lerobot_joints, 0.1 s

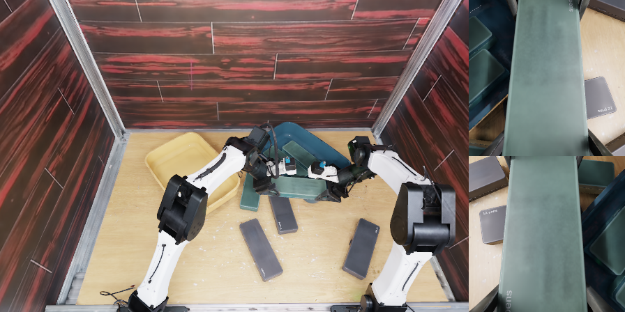R joints -3 109 82 -60 -40 -86, 366 -212 109, 7 64 -77, 99 -11 0, 68. L joints -35 131 117 -53 34 54, 380 -75 117, -6 -63 -77, -100 10 0, 68. Camera -123 70 896, 63 0 -78, -1 -100 0
{"right_j1.pos": -2.6, "right_j2.pos": 108.5, "right_j3.pos": 81.9, "right_j4.pos": -60.2, "right_j5.pos": -39.5, "right_j6.pos": -85.6, "right_grip.pos": 72, "left_j1.pos": -35.3, "left_j2.pos": 131.4, "left_j3.pos": 116.9, "left_j4.pos": -52.8, "left_j5.pos": 34.0, "left_j6.pos": 53.5, "left_grip.pos": 72}

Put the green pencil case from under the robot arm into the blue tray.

{"right_j1.pos": -2.6, "right_j2.pos": 108.5, "right_j3.pos": 81.9, "right_j4.pos": -60.2, "right_j5.pos": -39.5, "right_j6.pos": -85.6, "right_grip.pos": 59, "left_j1.pos": -35.3, "left_j2.pos": 131.4, "left_j3.pos": 116.9, "left_j4.pos": -52.8, "left_j5.pos": 34.0, "left_j6.pos": 53.5, "left_grip.pos": 63}
